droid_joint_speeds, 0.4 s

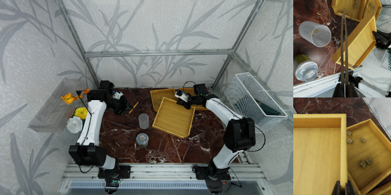R joints 10 100 80 -33 -36 -51, 421 -131 180, 38 66 -65, 92 -37 17, 9. L joints 0 85 96 -82 41 -32, 288 191 297, 24 -65 -72, 30 -65 69, 8. Camera -125 69 888, 64 4 -76, 2 -100 -3

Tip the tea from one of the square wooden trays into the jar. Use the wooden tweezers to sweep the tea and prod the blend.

[0.12, 0.00, -0.12, -0.10, -0.07, -0.22, 1.00, 0.00, 0.00, 0.00, 0.00, 0.00, 0.00, 1.00]
